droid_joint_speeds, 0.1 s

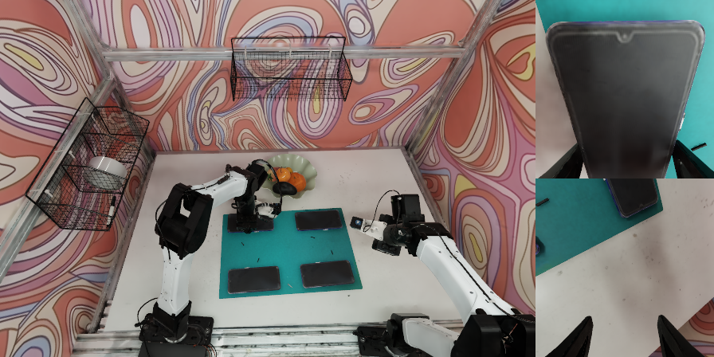R joints 4 68 45 -40 -1 -70, 277 -284 114, 45 5 -89, 86 -29 42, 59. L joints -25 119 87 -57 -1 59, 352 138 28, 0 1 -100, -99 -11 0, 76. Camera -130 32 888, 62 4 -78, 6 -100 -1

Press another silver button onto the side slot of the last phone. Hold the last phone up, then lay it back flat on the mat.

[0.00, 0.00, 0.00, 0.00, 0.00, 0.00, 0.37, 0.00, -0.01, -0.02, -0.03, -0.01, 0.00, 0.36]
